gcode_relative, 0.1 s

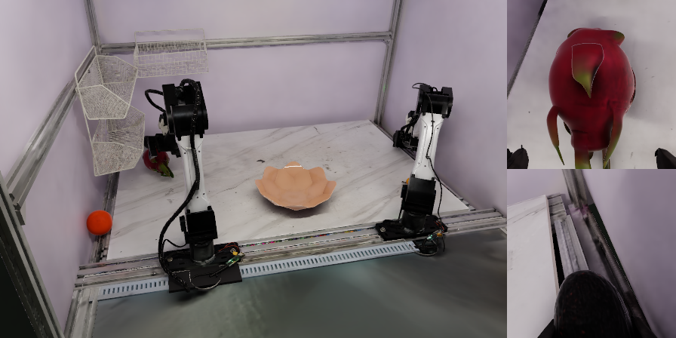R 512 -560 13, 88 -18 -44, -26 -96 -13, 50. L 441 390 86, 50 37 -79, 31 -92 -23, 92. Camera -787 325 742, 84 -17 -51, -20 -98 0

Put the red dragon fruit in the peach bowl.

T1 G91 G1 X-5.9 Y6.9 Z10.4 A-0.2 B-0.1 C-0.4 S43.7
T2 G91 G1 X0.0 Y0.0 Z0.0 A0.0 B0.0 C0.0 S92.2
